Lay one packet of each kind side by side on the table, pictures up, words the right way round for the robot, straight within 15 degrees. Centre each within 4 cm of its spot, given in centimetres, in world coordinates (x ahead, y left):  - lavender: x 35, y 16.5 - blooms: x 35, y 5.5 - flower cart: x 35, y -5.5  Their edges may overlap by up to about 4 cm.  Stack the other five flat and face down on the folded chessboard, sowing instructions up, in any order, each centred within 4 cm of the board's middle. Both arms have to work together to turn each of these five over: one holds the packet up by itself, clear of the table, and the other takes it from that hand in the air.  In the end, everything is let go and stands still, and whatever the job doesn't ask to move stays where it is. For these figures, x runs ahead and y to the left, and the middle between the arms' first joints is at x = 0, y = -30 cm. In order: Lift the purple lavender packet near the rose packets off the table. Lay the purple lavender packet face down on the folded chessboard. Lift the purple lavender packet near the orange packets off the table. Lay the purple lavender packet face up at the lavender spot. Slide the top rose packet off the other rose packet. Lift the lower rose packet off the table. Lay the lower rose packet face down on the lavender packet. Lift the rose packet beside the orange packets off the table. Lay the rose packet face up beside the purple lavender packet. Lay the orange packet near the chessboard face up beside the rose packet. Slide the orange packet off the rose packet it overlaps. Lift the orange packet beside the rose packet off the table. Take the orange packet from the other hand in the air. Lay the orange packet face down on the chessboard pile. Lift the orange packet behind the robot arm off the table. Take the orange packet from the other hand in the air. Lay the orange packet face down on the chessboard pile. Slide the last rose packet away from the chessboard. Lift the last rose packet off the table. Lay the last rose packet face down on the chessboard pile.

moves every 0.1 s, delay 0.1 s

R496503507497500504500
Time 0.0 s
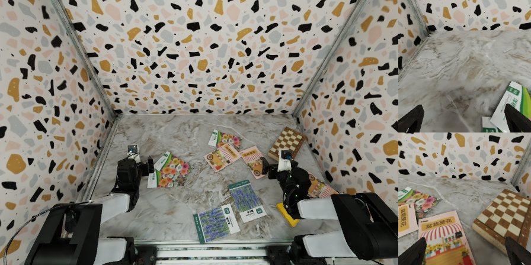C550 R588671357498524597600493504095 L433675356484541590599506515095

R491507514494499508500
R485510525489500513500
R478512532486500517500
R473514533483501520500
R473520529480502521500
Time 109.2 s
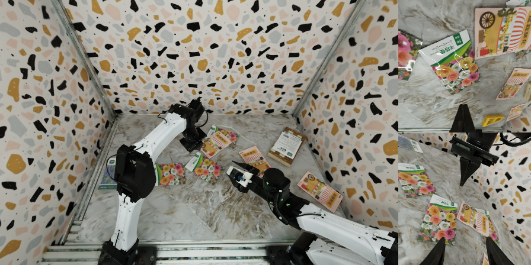C550 R534657336435528570548444567050 L503664362527596506577475559000

L499503499
hold
hold
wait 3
L494502501499496501540
L489505501497492501540
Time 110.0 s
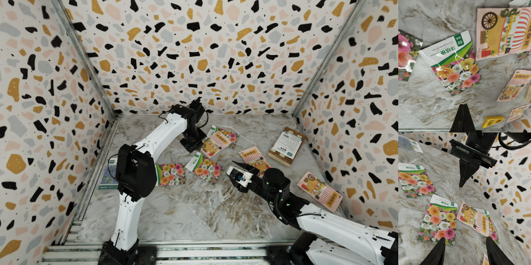C550 R534657336435528570548444567050 L503665362526596505577476559007

L481508502495486502540
L474511501494481503540
L470513499492478504540
L470511497492477505529
L471505498494477504513
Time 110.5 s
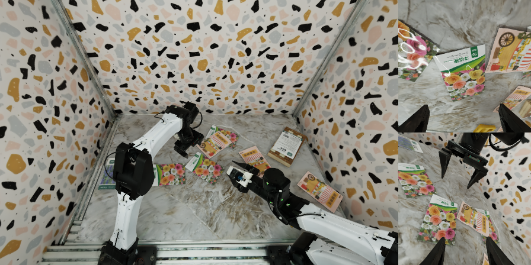C550 R534657336435528570548444567050 L495669364522597503564483575086

L471505496494476504500
L470505493494476504500
L471501493494476504500
L471498494496476504500
L471496494496476504500
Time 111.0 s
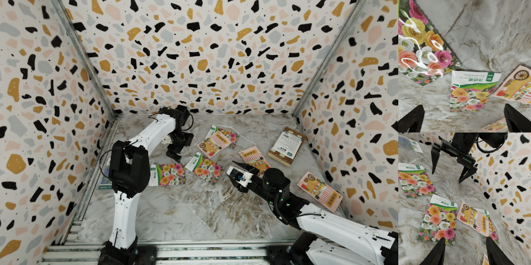C550 R534657336435528570548444567050 L485674364516599499540495591094

L471498491496475505500
L471500490496475505500
L480497490497482504500
L483498492498485503500
L485498494499486502500
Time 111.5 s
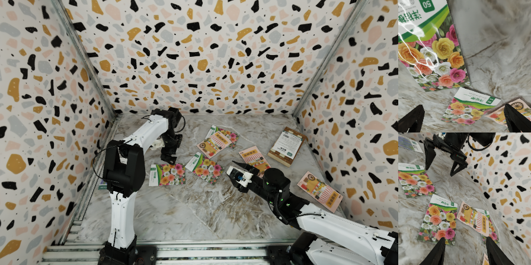C550 R534657336435528570548444567050 L475678363510599496514503599094

L484500492498487503500
L485498493499488502500
L489497495500491502500
L491498495501493501500
L492498495501494501500
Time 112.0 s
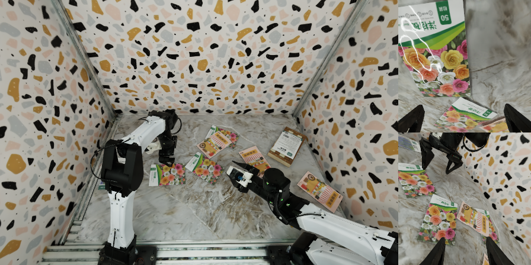C550 R534657336435528570548444567050 L470681362508599493500507600094

L492499495501494501500
L493499496501494501500
L494497496501495501500
L496495496501497501500
L497493496
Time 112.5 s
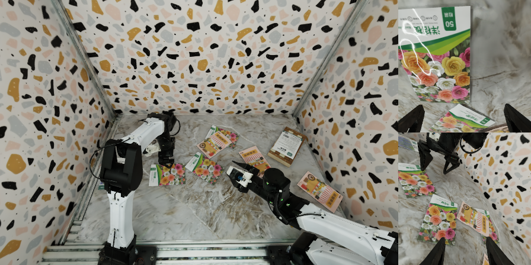C550 R534657336435528570548444567050 L469683362507600493494507600094

L497493496
L497493496
L497493496
L498493496
L498494497
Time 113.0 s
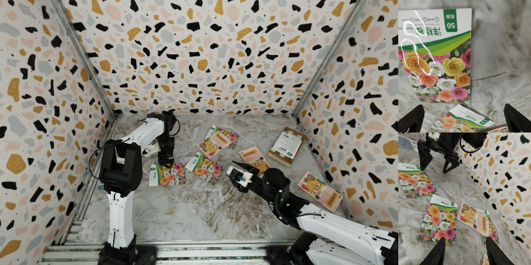C550 R534657336435528570548444567050 L468683362507600494492507599094

L499497498
L499500498
L499502498
L500501498
L500501498
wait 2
L496511489497501501500
L492522480495502502500
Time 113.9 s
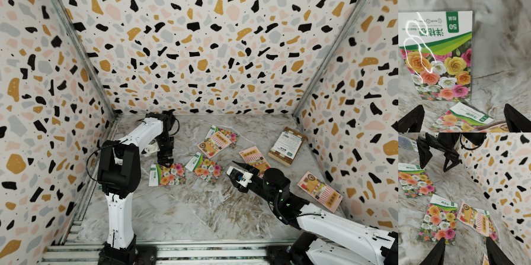C550 R534657336435528570548444567050 L468682361507600494492506599094

L493522484497502501500
L497514498
L501509510505502499500
L503511512505502499500
L503518509504502499500
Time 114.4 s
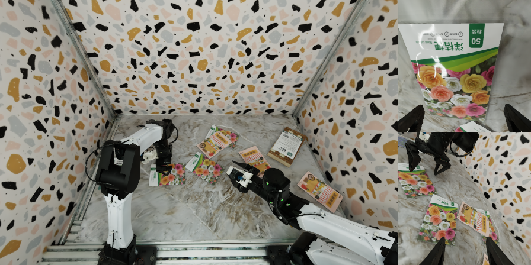C550 R534657336435528570548444567050 L465689355505599488491512599094

L503524508503502499500
L503524507
L503522508
L502519506
L502517504
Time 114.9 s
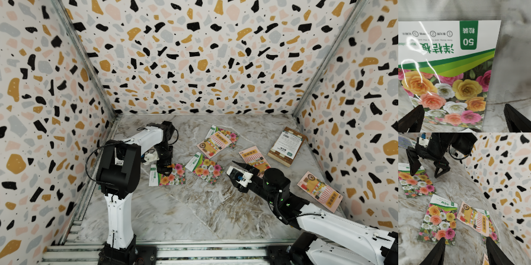C550 R534657336435528570548444567050 L466693357505599492492509599094

L501514502
L501512502
L501511500
L501511498
L502510494
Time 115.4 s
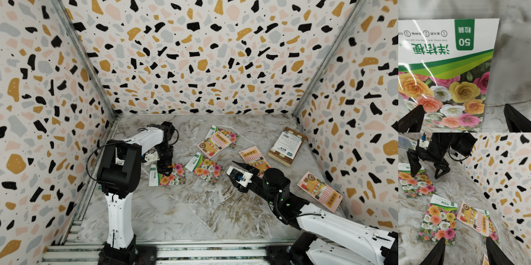C550 R534657336435528570548444567050 L466694357506600492492508599094

L502508491
L503506489
L503502491
L502501491
L503501490501501500500
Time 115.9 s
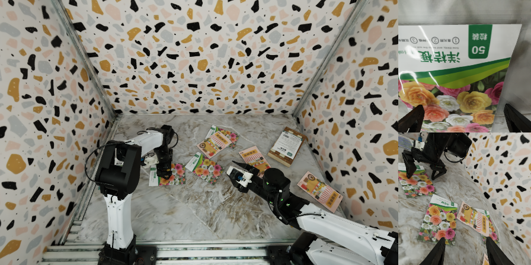C550 R534657336435528570548444567050 L465696354505599492492509599094

L504501490
L504501489
L504502492502500501500
L504503495505500500500
L504503497506500500500
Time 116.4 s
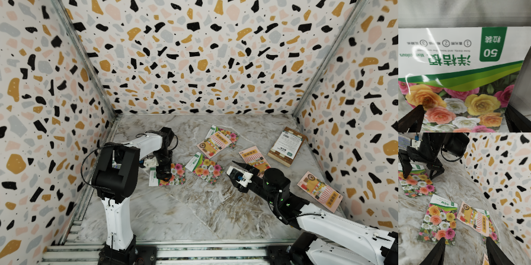C550 R534657336435528570548444567050 L465697351505600494492506600094

L504504501507500500500
L504505505507500501500
L505506506507500501500
L504507506507500501500
L504508505506500501500
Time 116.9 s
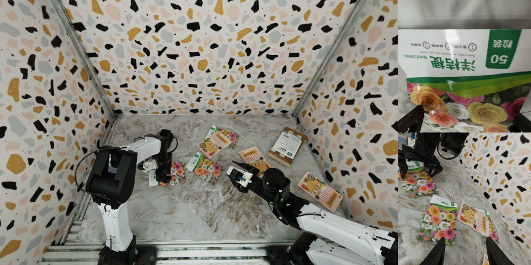C550 R534657336435528570548444567050 L465696350505600500492501600094

L504508504504500501500
L504509504503500501500
L504509504
L504509504
L504509504
L504509504
L504509504
L504509504
L504509504
L504509504
L504509504
L504509504
L504509504
L504509504
L504509504
L504509504
L504509504
L504509504
L505506505502501501491
L505504506502500501491
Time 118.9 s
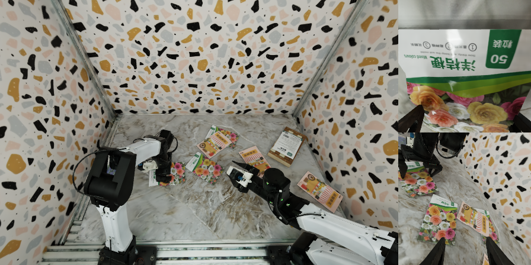C550 R534657336435528570548444567050 L465696350505600502491498600094

L505504505502501501482
L505507503501501501482
L505507501501501500482
L505510498500501500482
L504510496499501501482
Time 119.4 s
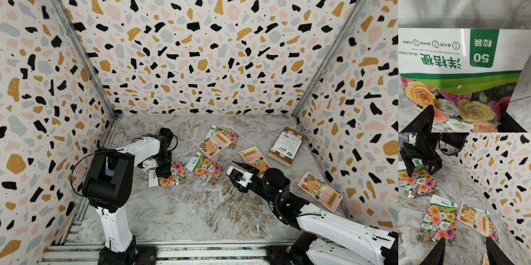C550 R534657336435528570548444567050 L465693352505600506491495599070

L504511494498501501482
L504511492496501501482
L504510491496501501482
L503509490495501501482
L503507488495501502482
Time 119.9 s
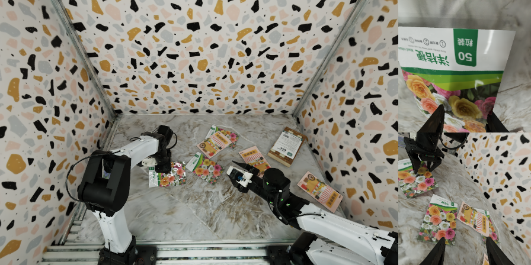C550 R534657336435528570548444567050 L465689353505599509491491599044

L504504487495501502482
L503501485495501502482
L503497483495501502482
L503493481495501502482
L502491481495501502483
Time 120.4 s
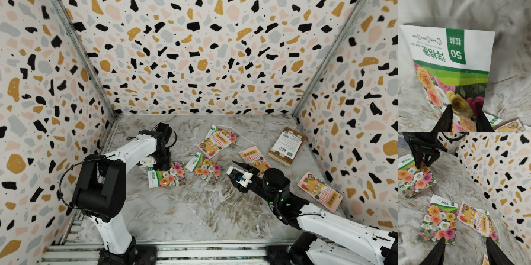C550 R534657336435528570548444567050 L465683351506599510491491599024

L502489482495501502485
L502488485496501502487
L502487489497500501488
L501484492498500501490
L500481497501500501492
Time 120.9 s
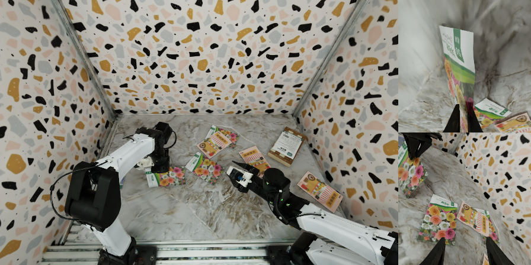C550 R534657336435528570548444567050 L466675342505600502492499600007

L509474507508504497495
L519463509512509492500
L520464508512509492500
L526466509513512489500
L531473510512515487497
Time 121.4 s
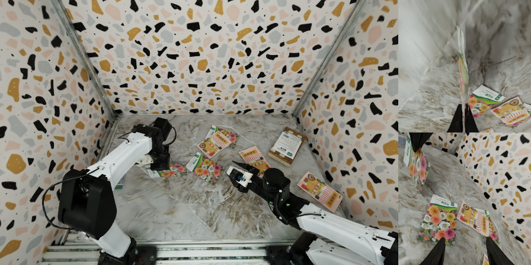C550 R534657336435528570548444567050 L468667343509599510495491599004

L537476513513518485497
L541475517516520483497
L543474519517521482497
L544474519518522482497
L544476518519523483497
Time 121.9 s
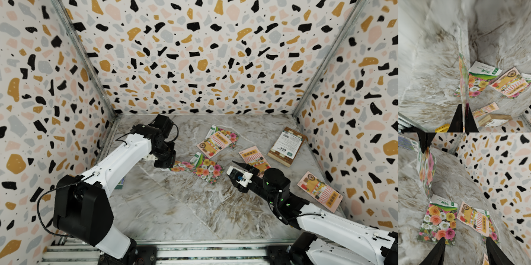C550 R534657336435528570548444567050 L477662345525595517511480597003

L544476516519523483497
L544477514519523483497
L543476513519523484497
L543476512520524484497
L543476511520524484497
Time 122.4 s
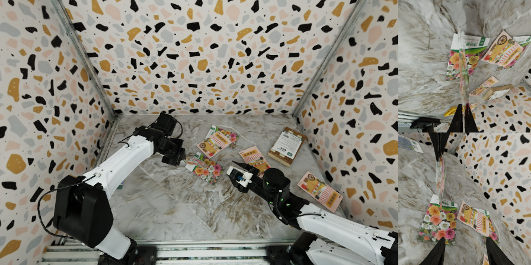C550 R534657336435528570548444567050 L489658349544587523528462588003

L533480509516518487497
R496497494499504499500 L531481507515517488497
R493495490498508499500 L529482506514516489497
R492493488497510499500 L528483505514515490497
R497493495497512499500 L526485505512514491497
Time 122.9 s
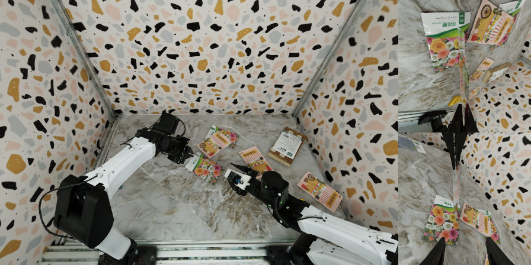C550 R531656332435529570547443568050 L497654350558578524538448576003

R501494501497514499500 L523487504511512492497
R502496503498514499500 L520488504509510492497
R501495502498513499500 L519490504509509493497
R500495502499513499500 L518491504508509493497
R499494503499513499500 L518491503508509494497
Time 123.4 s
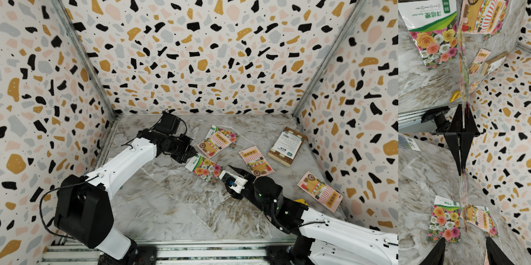C550 R529654330443532576553443563050 L501652350564573524542441569003

R500497503499511499500 L517491503507508494497
R502499505499509500500 L516492503506507495497
R504500505499507500500 L514493503506506495497
R502500504499505500500 L513494504505505495497
R500499503500504500500 L512494504505505496497
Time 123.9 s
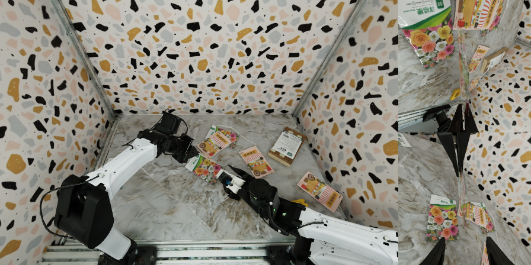C550 R528653329450532580557443559050 L502651350566572524543439566003

R499498503 L512494504505505496497
R499498502 L510495503504504497497
R500498502 L507495503503503497497
L504496503502501498497
L502497502
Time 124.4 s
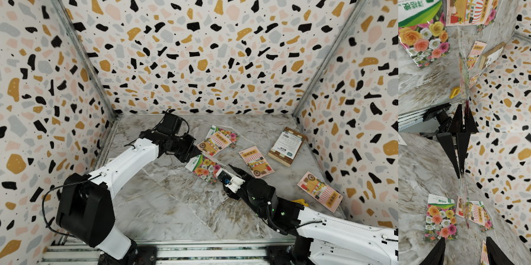C550 R528653330452533582559443557050 L505651350569569523543435563003

L500498501
hold
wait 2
R495500508
R491501515
R490501517
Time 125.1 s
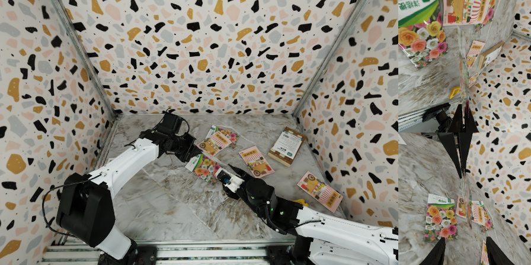C550 R527653331453533582559443557050 L505650351570568524543434562003

R491500516
R491498514502498502500
R491497512502497502500
R493497511502498502500
R494497509502498502500
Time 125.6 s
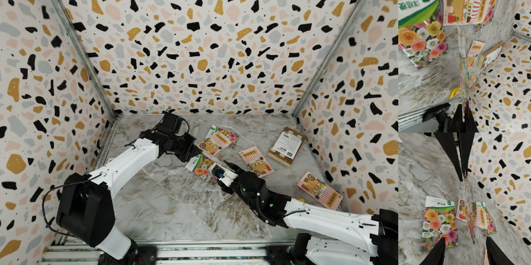C550 R524656336453534581559444558050 L505650351570568524543434562003

R495497507502498501500
R495498507502498501491
R495498508502498500491
R496499508502498500490
R497498506501498500482
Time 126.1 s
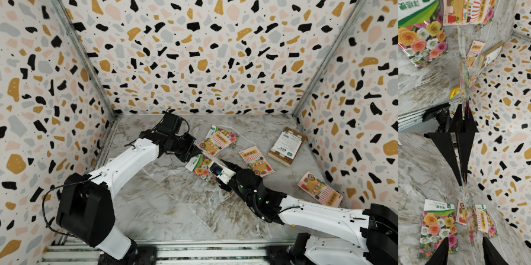C550 R522656339452534581559444558040 L505650351570568524543434562003

R499498503501498500482
R499497502501499500490
R500499502
R500499502
hold
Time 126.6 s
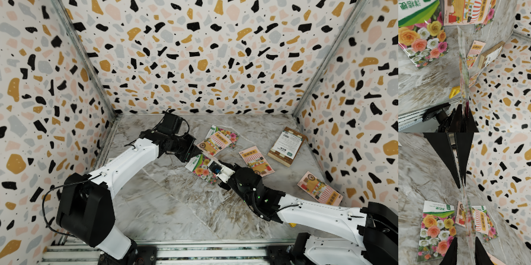C550 R522656340452533581559444558021 L505650351569568523543435562003

hold
R500499500501499500491
R500499500501499500491
R500500500500500500488
R500501500500500500490
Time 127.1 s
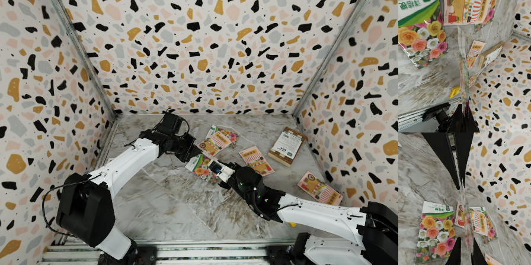C550 R522655340451532581559443558009 L505650351569568523543435562003

R500502499500500500495
R500502499
R500502499
R500502499
R500502499
R500502499
hold
R501502499
hold
R501502500
R501501500
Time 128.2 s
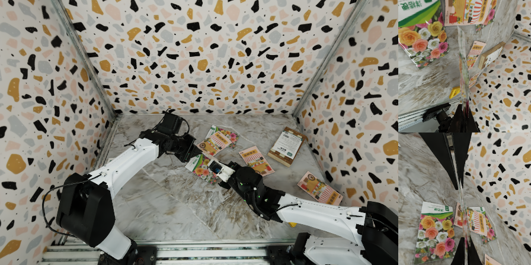C550 R522655340451532581559443557004 L505650350569568523543435562003

hold
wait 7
L501499501501500500537
L501499501501501500537
L501499500500500500524
hold
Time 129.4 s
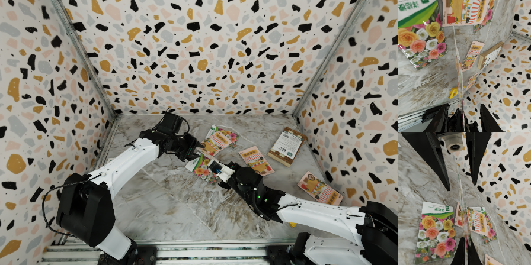C550 R522655340451532581559443558004 L506650351569568525543434561038

L499503498
L499503498
L499503498
L499503498
L499503498
L494498496
L489493494
L480484491
L474475490
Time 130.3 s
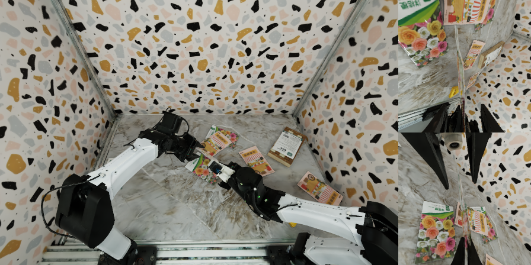C550 R522656340451532581559443558004 L505649350569568523543435562039

R508498510502503498497 L477481493506506504540
R516496520505507496497 L486492495510513508540
R525495530507510493497 L494506496511516511536
R529494535509512491497 L497512498511516511517
R527492536510512491497 L498516500510515511509
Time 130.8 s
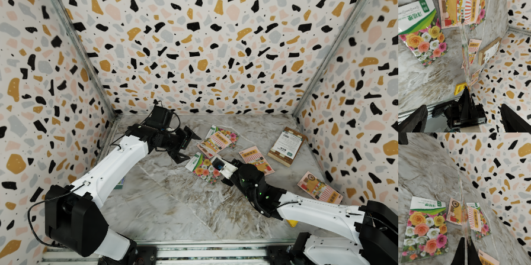C550 R527656345458533585560439553004 L498641348569568525551431551090

R528489535511513490497 L498518503510514512500
R529486536511513490497 L498518505510514512500
R530484535511513491497 L499517504510514512500
R532485534511513490497 L500517504510514512500
R534486532510513490497 L501518503511515512500
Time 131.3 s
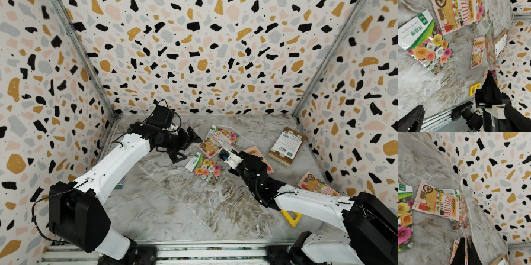C550 R540657357477531592558428538004 L498644348565572523564431533094

R533487530509512490497 L501518504510514512500
R535487529509513489497 L501519504510515512500
R537488528508513489497 L501518504510515512500
R536489527508513489497 L501518504510515512500
R538490525507513488497 L501518504510515512500
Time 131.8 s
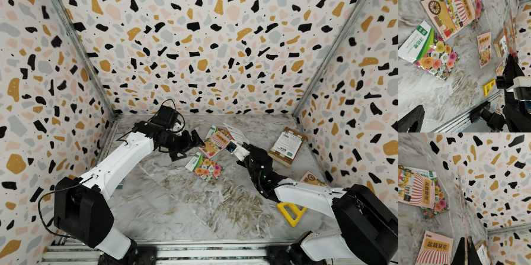C550 R555658367496527596552418525004 L498647349561576523575435512094

R539491524506513488497 L501518504510515512500
R539491522505513488497 L500518504509515512500
R540492520505514488497 L500519504509515512500
R541493519504514487497 L501519504509516512500
R540494517504513488497 L501519504508516512500
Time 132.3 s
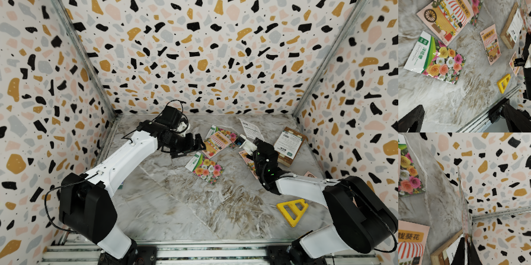C550 R570659374515524596542411516004 L499650349557579522582444491094

R543496516503514488497 L501519504508516512500
R543497514502514488497 L501519504509516512500
R542497513501513488497 L501519503508516512500
R543499511501513488497 L501519503508516512500
R544500509500513487497 L501519503508517512500
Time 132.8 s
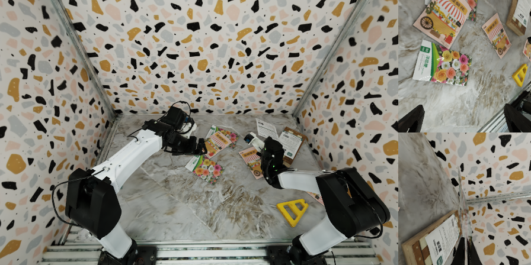C550 R586662378532523592532406512004 L499653350553582521584453472094

R543502508499513488497 L500519503508516511500
R542505505498513488497 L500519503507516511500
R542506504498513488497 L501519503507517511500
R542509502497513488497 L501519503507517512500
R539513501497512489497 L502521502508519513500
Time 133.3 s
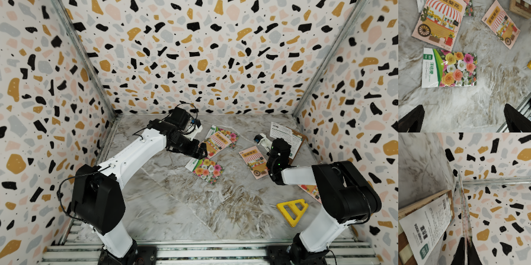C550 R604667379551522583519403515004 L500656351548585521580467450094

R534514500497511490497 L502522502509521514500
R522515501499507493497 L502523503510523515500
R511515502501505495497 L501524503510524515500
R505512503503503497497 L501524503510525515500
R503510503504502498497 L501524503509526515500
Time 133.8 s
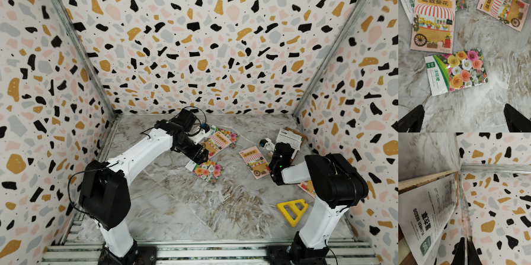C550 R614676378560523576512403520004 L501660352542589520568484429094

R503508503499502502514 L501523503509526515500
R503508502494502506509 L501523503509526515500
R502510502489502510518 L501524501508526515500
R502509502488501513510 L501524501508526515500
R502509502487501514516 L501525501507527516500
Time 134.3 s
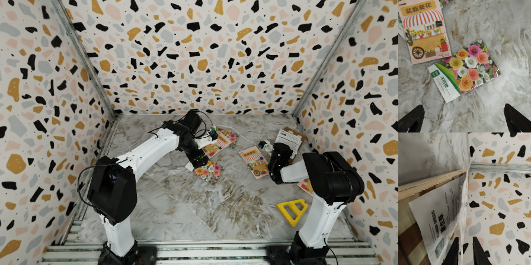C550 R614681378560530574516405526021 L502665353535591520545502410094

R501515500485501514511 L501525501507527516500
R490514486487501511506 L501525501507527515500
R480509473491500507500 L500526500506526515500
R483503475495500504500 L498521500504519512500
R482494477497501502500 L499522501504520512500
